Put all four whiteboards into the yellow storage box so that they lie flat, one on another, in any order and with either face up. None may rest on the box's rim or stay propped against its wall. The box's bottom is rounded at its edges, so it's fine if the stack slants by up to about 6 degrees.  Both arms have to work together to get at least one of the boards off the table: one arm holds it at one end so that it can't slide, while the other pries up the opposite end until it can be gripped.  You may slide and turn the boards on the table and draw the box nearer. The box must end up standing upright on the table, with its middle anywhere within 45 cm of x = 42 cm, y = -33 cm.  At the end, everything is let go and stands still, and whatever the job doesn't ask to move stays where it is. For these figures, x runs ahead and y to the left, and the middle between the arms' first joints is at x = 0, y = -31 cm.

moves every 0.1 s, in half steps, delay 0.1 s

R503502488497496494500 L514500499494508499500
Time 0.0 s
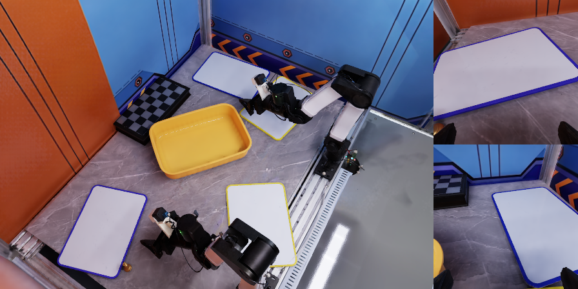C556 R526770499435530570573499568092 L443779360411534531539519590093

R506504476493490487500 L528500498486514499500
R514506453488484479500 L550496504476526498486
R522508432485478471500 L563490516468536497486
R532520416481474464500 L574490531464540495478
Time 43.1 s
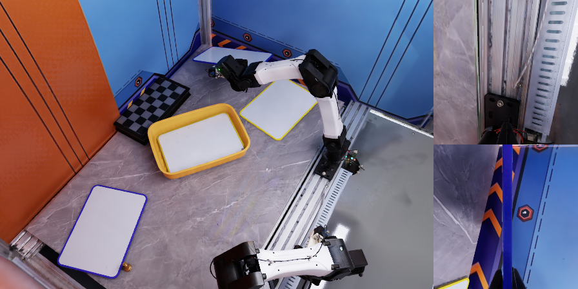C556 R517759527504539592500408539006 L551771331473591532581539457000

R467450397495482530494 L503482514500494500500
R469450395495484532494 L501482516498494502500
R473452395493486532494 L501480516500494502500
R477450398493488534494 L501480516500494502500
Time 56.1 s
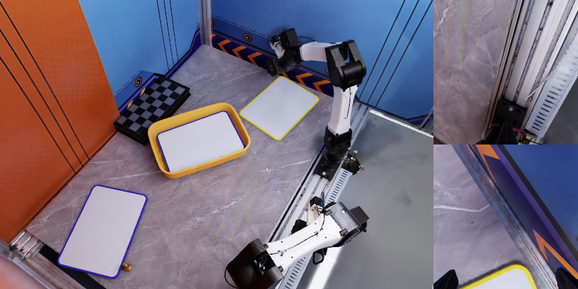C556 R561782545482583552591495540083 L552759344467591525588539475000

R497532486490496503500
R499520488492496501500
R499508494
hold
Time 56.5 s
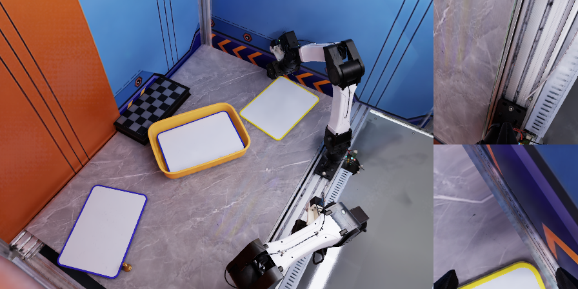C556 R561786543480585548591498542083 L552759344467591525588539475000

hold
hold
hold
R500510504502500498500 L498504518502498500500
R498522504 L495508536504496502500
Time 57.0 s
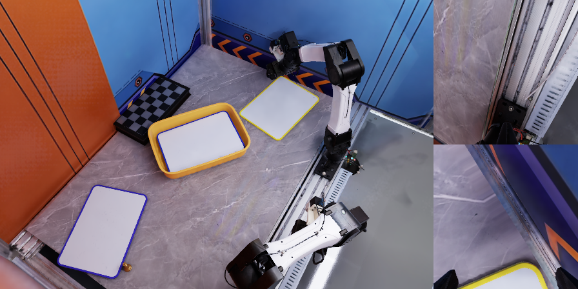C556 R560786543479586547591498542083 L552759344467591525588539475000

R497530506 L491514561506496503500
R497534506504500500500 L489520581508498505500
R500524504 L492518566508502505500
R500520504 L494518572507506507500
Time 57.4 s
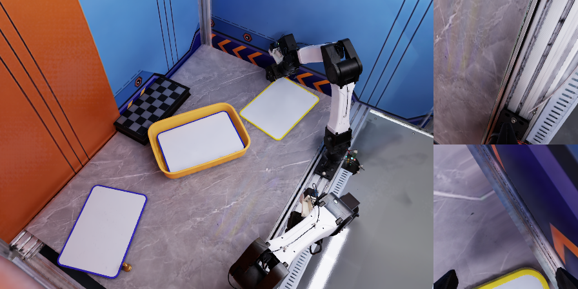C556 R560791543480586547591498542083 L550760353466591524590539481000

R498516504 L493518578507506507500
R500514504 L494518566505504507500
R500518500 L494516572507504507500
R500520500500500498500 L497514580510506505500
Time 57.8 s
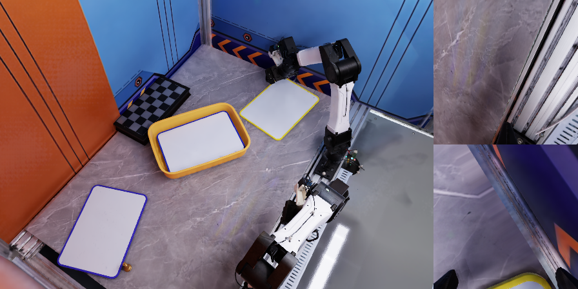C556 R560793543479585548591498542083 L548763362464590525589541482000

R500516500 L498510568510504503500
R503518494 L495514576510502505500
R505518492498500498500 L495514582510504505500
R505520490 L498512570508504505500
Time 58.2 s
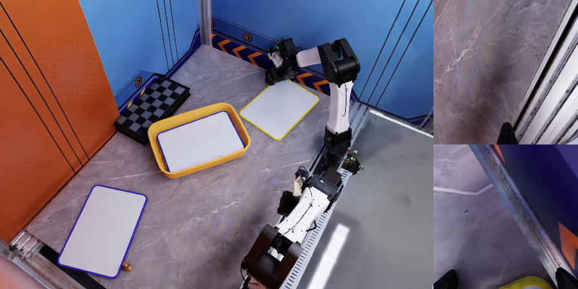C556 R560795544479586547591499542083 L546766372463589528589543483000

R512526477492502495500 L493514578510502505500
R517536465489502493500 L493516582510504503500
R517536463487502493500 L496512570508502503500
R529546444479502488500 L491516576510502503500
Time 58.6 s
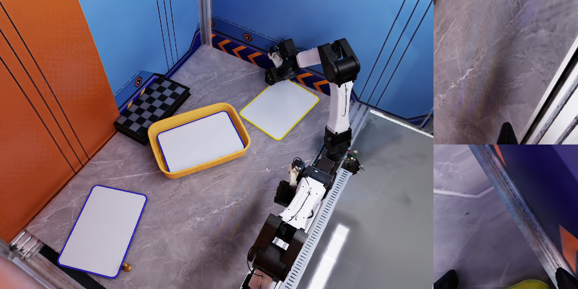C556 R560795544478585548590499543083 L545768382462588529588544484000

R539556425473504486500 L495514582510502505500
R541556425473504484500 L496512570508502505500
R541550423473504484500 L493516578508500505500
R541544423473506484500 L491516582508500505500
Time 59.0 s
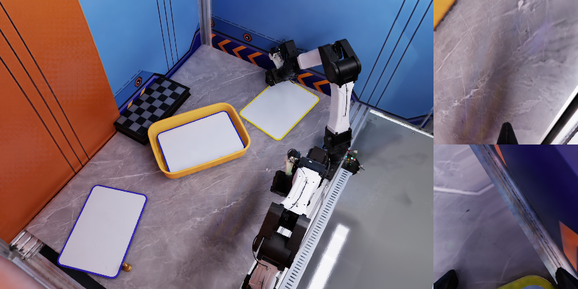C556 R560795543477584549591500542083 L543770391461587531588545485000

R541544425473506484500 L492514568508500505500
R545542418473508484500 L491516576510500505500
R548540414473510486500 L491518578508502505500
R547540418473510486500 L494514570508500503500
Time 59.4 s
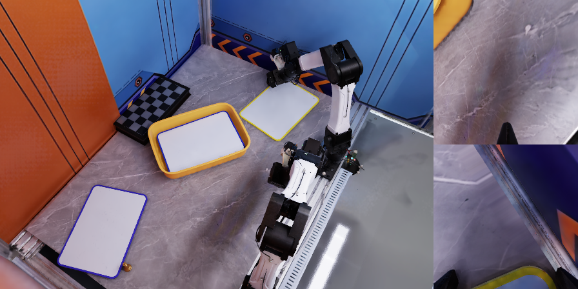C556 R562795540478584549591500541083 L542772402459586532588546487000

R550540410471512485500 L489518575508500505500
R553538400469512485500 L487520577508500505500
R551538404471512485500 L492516568508500505500
R553538398469512483500 L489520575508500505500
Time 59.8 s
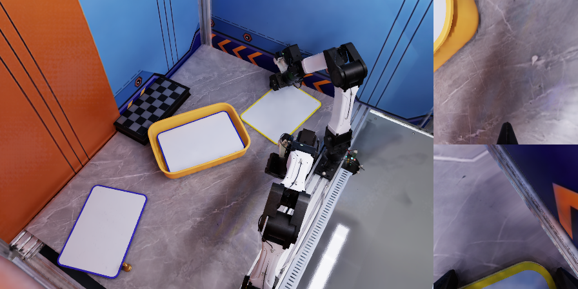C556 R565795534480586548592501538084 L540775412459584534587547489000

R555536396471514483500 L489522577508500505500
R551536404471512483500 L492518568508500505500
R551536400471510483500 L487522573508498505500
R547534402473510484500 L487524577508498505500
